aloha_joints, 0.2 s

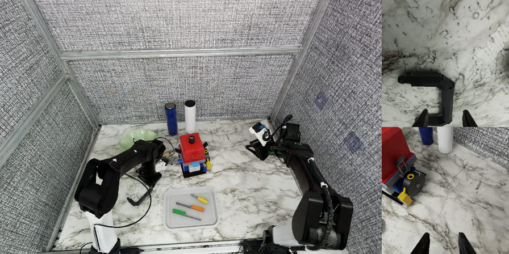R joints -14 81 63 -34 -42 -39, 370 -285 215, 61 53 -59, 64 -76 -1, 29. L joints -24 110 77 -67 -3 15, 284 186 59, -13 12 -98, -65 -76 -1, 34. Camera -124 6 885, 68 -3 -73, -5 -100 -1
[-0.423, 1.914, 1.346, -1.172, -0.048, 0.269, 0.37, -0.252, 1.418, 1.098, -0.597, -0.733, -0.687, 0.31]

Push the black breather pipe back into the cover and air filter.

[-0.416, 1.893, 1.331, -1.231, -0.045, 0.270, 0.37, -0.252, 1.418, 1.098, -0.597, -0.733, -0.687, 0.32]
